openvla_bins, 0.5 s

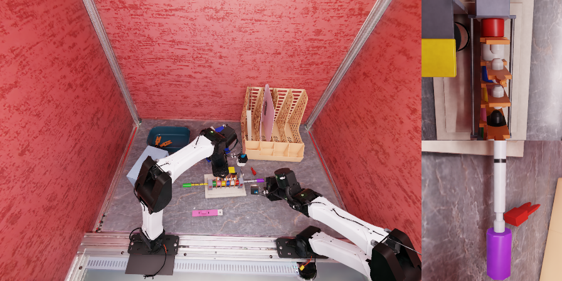R 260 203 853, -24 -2 97, -4 -100 -3, 38. L 53 139 806, 22 61 76, 8 76 -64, 42. Camera 872, 2 -63 -77

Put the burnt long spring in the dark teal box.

128 128 128 128 128 128 110 128 142 142 130 130 128 123
